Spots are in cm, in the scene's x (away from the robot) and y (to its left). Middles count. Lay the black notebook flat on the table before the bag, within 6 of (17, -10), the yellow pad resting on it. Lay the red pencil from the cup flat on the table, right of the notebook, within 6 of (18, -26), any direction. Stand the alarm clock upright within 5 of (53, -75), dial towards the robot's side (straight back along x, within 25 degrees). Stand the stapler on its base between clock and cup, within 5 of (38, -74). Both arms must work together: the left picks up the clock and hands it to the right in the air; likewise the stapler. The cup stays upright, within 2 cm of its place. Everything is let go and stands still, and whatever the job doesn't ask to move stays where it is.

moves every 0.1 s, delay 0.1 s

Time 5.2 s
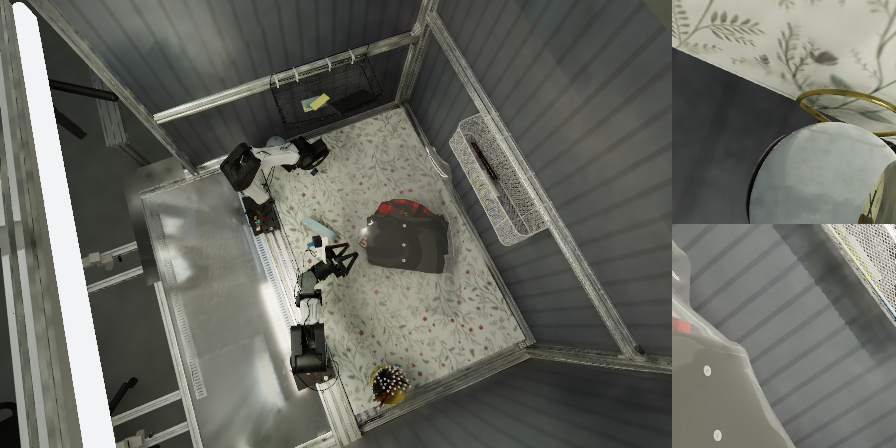C573 R513788315582491556530423443089 L452824430465570562431525432094

L498500499
hold
hold
hold
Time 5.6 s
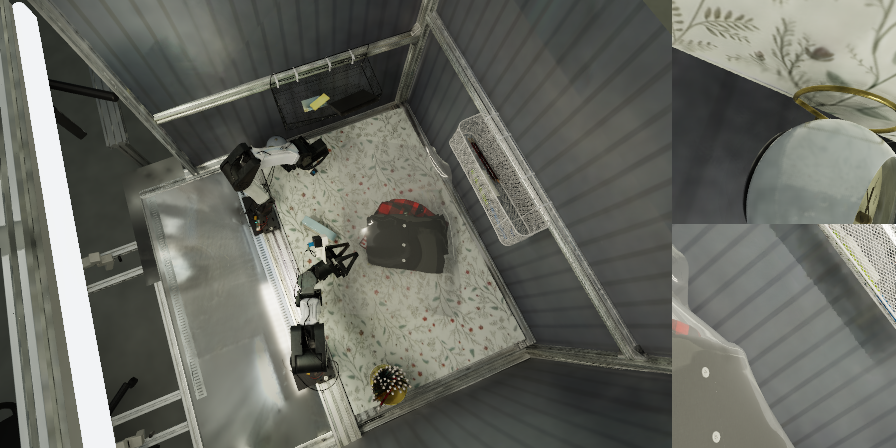C573 R513787315583490556530423443089 L451824429464570562431525432094

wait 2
L493505510501498500500
L486510519501496499500
L487510519502497499500
L492509520502499498500
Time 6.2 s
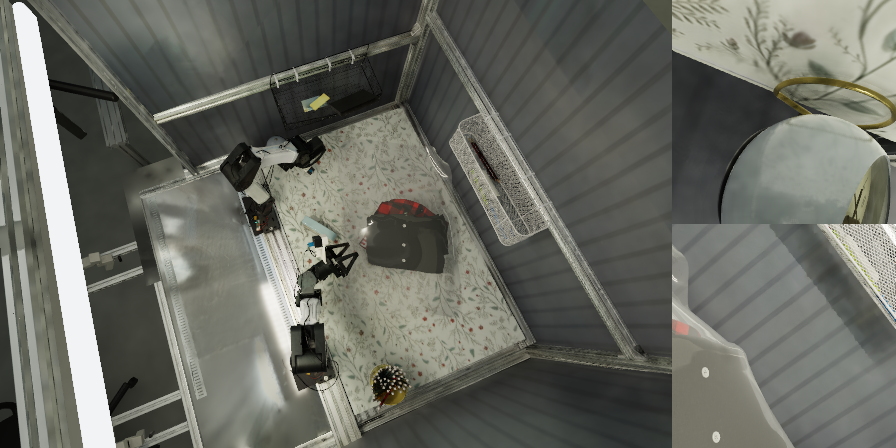C573 R513787315583490556530423443089 L446826432460570559433522429094

L497507519503501497500
L495507520503500497500
L499505515502501497500
L501504513501502497500
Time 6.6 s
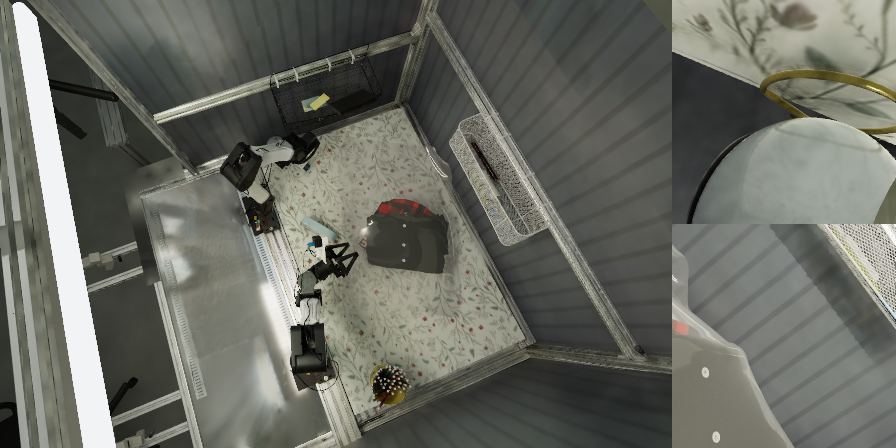C573 R513787315583490556530423443089 L441828436457569559435522427094

L501505510501502497500
L499506508
L500506507500501497500
L501505508501501496500
